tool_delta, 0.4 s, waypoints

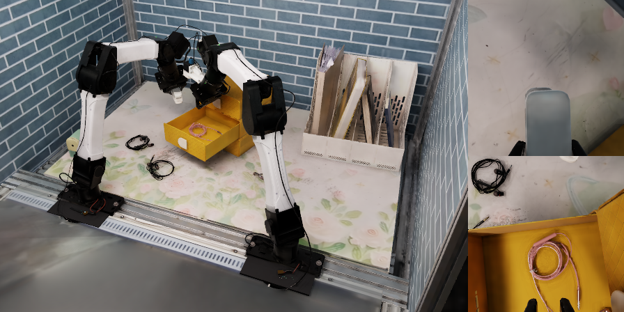R -105 712 1230, -34 86 38, 73 -1 68, 18. L -212 764 1421, 4 86 51, 94 -21 28, 31. Camera 919, 0 60 80, 100 0 0

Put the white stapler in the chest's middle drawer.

R498541432484512522491 L454492428494489525469
